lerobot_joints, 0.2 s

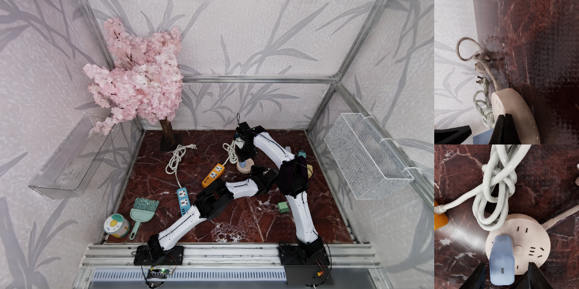R joints 26 136 126 -71 0 -2, 450 -85 83, 15 7 -99, 48 -88 0, 45. L joints -59 149 115 -10 -54 51, 424 -149 38, 91 4 -42, -42 -3 -91, 0. Camera -122 64 890, 64 0 -77, 0 -100 0
{"right_j1.pos": 25.8, "right_j2.pos": 135.7, "right_j3.pos": 126.1, "right_j4.pos": -70.9, "right_j5.pos": 0.0, "right_j6.pos": -2.5, "right_grip.pos": 49, "left_j1.pos": -59.4, "left_j2.pos": 149.5, "left_j3.pos": 114.8, "left_j4.pos": -10.0, "left_j5.pos": -53.5, "left_j6.pos": 51.0, "left_grip.pos": 0}

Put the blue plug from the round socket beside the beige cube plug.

{"right_j1.pos": 26.1, "right_j2.pos": 138.1, "right_j3.pos": 124.7, "right_j4.pos": -69.8, "right_j5.pos": -0.2, "right_j6.pos": -2.6, "right_grip.pos": 49, "left_j1.pos": -59.3, "left_j2.pos": 150.8, "left_j3.pos": 113.8, "left_j4.pos": -12.7, "left_j5.pos": -52.2, "left_j6.pos": 50.7, "left_grip.pos": 0}
